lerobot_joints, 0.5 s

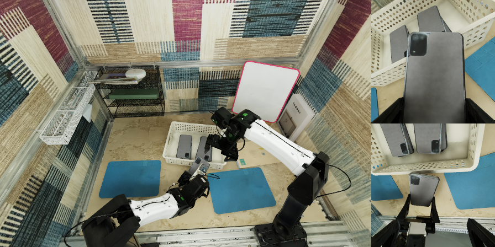R joints 31 100 101 -78 -13 56, 293 -83 215, 4 29 -96, -40 -87 -28, 92. L joints -60 89 40 4 -31 -3, 258 18 92, 73 -27 -62, -56 -77 -32, 76. Camera -72 88 879, 65 -7 -76, -14 -99 -2
{"right_j1.pos": 31.2, "right_j2.pos": 100.1, "right_j3.pos": 101.0, "right_j4.pos": -78.4, "right_j5.pos": -12.7, "right_j6.pos": 56.3, "right_grip.pos": 100, "left_j1.pos": -60.5, "left_j2.pos": 89.2, "left_j3.pos": 39.8, "left_j4.pos": 4.2, "left_j5.pos": -31.4, "left_j6.pos": -3.2, "left_grip.pos": 83}

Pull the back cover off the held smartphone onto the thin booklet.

{"right_j1.pos": 38.3, "right_j2.pos": 102.1, "right_j3.pos": 93.3, "right_j4.pos": -64.5, "right_j5.pos": -12.2, "right_j6.pos": 69.4, "right_grip.pos": 100, "left_j1.pos": -64.2, "left_j2.pos": 85.6, "left_j3.pos": 35.7, "left_j4.pos": 15.3, "left_j5.pos": -39.3, "left_j6.pos": -0.2, "left_grip.pos": 65}
